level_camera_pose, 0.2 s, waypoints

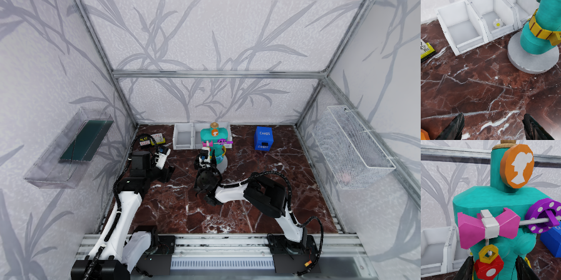R -3 669 476, 18 -7 98, 98 -2 -18, 41. L -193 694 408, 32 65 69, 91 0 -42, 56. Camera 887, 1 77 63, 100 -1 0
R499667369518493598598498482041 L452673352532565569591500458056

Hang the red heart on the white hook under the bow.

R498667368517492598599498483042
